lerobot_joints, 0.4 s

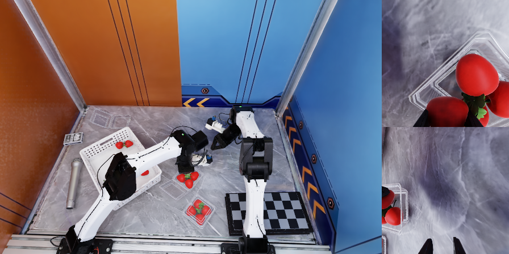R joints 3 136 117 -79 -36 -48, 432 -193 79, -11 58 -81, 72 -51 -47, 22. L joints -50 141 130 -76 -4 30, 327 -60 52, 9 2 -100, -98 -16 -9, 37. Camera -141 -108 920, 64 3 -77, 3 -100 -1
{"right_j1.pos": 2.6, "right_j2.pos": 135.6, "right_j3.pos": 117.3, "right_j4.pos": -78.8, "right_j5.pos": -36.2, "right_j6.pos": -47.9, "right_grip.pos": 24, "left_j1.pos": -49.5, "left_j2.pos": 141.3, "left_j3.pos": 129.8, "left_j4.pos": -75.8, "left_j5.pos": -4.5, "left_j6.pos": 30.1, "left_grip.pos": 39}

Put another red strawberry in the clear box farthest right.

{"right_j1.pos": 2.6, "right_j2.pos": 135.6, "right_j3.pos": 117.3, "right_j4.pos": -78.8, "right_j5.pos": -36.2, "right_j6.pos": -47.9, "right_grip.pos": 23, "left_j1.pos": -50.0, "left_j2.pos": 141.8, "left_j3.pos": 127.2, "left_j4.pos": -71.8, "left_j5.pos": -5.0, "left_j6.pos": 29.2, "left_grip.pos": 27}
